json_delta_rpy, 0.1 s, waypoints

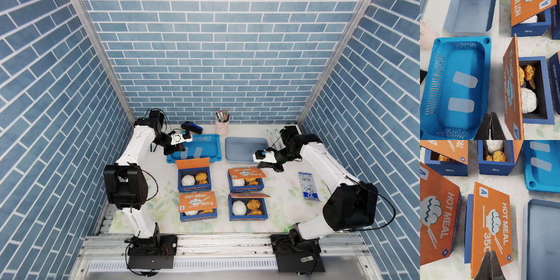R 284 -173 194, 7 62 -78, 99 7 15, 0. L 373 190 211, 16 -60 -78, -99 -9 -13, 0. Camera -131 69 876, 64 -1 -76, -1 -100 1

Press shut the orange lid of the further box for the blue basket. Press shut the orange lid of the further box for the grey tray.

{"right": {"position": {"x": 5.0, "y": -1.5, "z": -55.2}, "rotation": {"roll": -0.1, "pitch": 0.6, "yaw": 0.0}}, "left": {"position": {"x": -9.9, "y": 0.7, "z": -49.9}, "rotation": {"roll": 0.3, "pitch": -0.3, "yaw": 0.8}}}
